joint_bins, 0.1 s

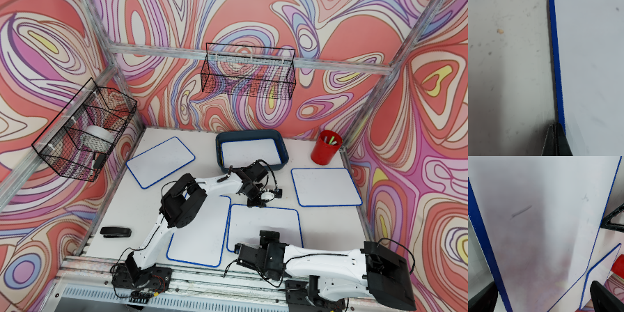R joints 79 75 37 -49 36 -12, 135 -135 59, 58 -7 -81, 81 0 58, 89. L joints -47 134 101 -32 22 42, 320 -126 14, -1 -53 -85, -100 5 -3, 0. Camera -116 -9 881, 63 3 -78, 8 -100 3

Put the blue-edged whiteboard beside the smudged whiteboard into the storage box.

134 129 130 123 134 133 213 128 129 130 127 128 128 0
